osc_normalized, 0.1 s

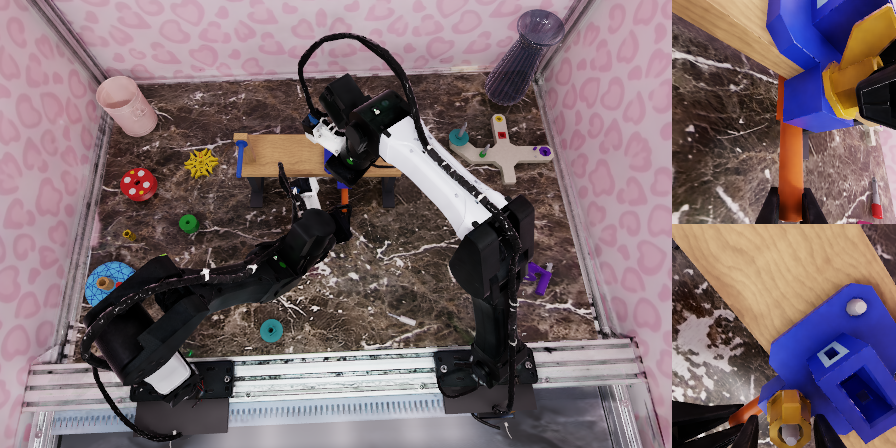R 388 -37 147, 16 19 -97, 77 -64 0, 35. L 326 -34 87, 71 -51 -49, -3 -71 70, 13. Camera 5 -2 879, 34 -1 -94, -4 -100 0

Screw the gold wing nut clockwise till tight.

[0.001, 0.001, 0.004, 0.000, 0.000, 0.000, 0.24, 0.000, 0.000, 0.000, 0.000, 0.000, 0.000, 1.00]
